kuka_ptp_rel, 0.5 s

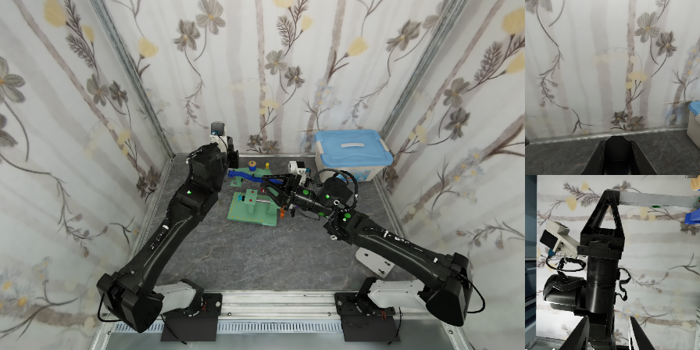R joints 48 73 61 20 -20 92, 243 48 409, 37 92 13, 5 12 -99, 34. L joints -26 73 77 -9 -19 -1, 391 170 433, 99 -13 -7, -13 -99 -2, 21. Camera -126 60 897, 63 0 -78, 0 -100 0

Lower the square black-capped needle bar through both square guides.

R: GRIP(33.2)
L: PTP_REL {A1 0.00, A2 -0.52, A3 -1.93, A4 1.61, A5 0.08, A6 0.12}
L: GRIP(7.2)
